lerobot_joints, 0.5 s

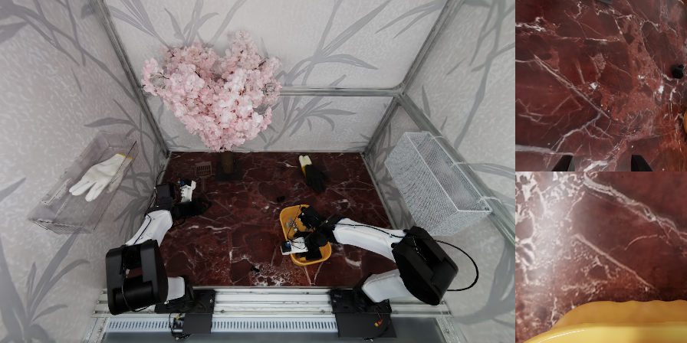R joints 39 84 39 -36 -20 -61, 157 -107 38, -9 36 -93, 98 19 -2, 16. L joints 14 78 42 -20 40 -5, 324 267 124, 54 -54 -65, -10 -80 59, 33. Camera -115 61 880, 63 -1 -77, 0 -100 1
{"right_j1.pos": 38.7, "right_j2.pos": 83.7, "right_j3.pos": 38.8, "right_j4.pos": -35.7, "right_j5.pos": -19.5, "right_j6.pos": -60.8, "right_grip.pos": 17, "left_j1.pos": 13.7, "left_j2.pos": 78.3, "left_j3.pos": 41.7, "left_j4.pos": -20.3, "left_j5.pos": 40.5, "left_j6.pos": -5.3, "left_grip.pos": 36}

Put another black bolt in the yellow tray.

{"right_j1.pos": 50.3, "right_j2.pos": 79.2, "right_j3.pos": 57.3, "right_j4.pos": -55.3, "right_j5.pos": -12.1, "right_j6.pos": -38.9, "right_grip.pos": 29, "left_j1.pos": 13.7, "left_j2.pos": 78.3, "left_j3.pos": 41.7, "left_j4.pos": -20.3, "left_j5.pos": 40.5, "left_j6.pos": -5.3, "left_grip.pos": 37}
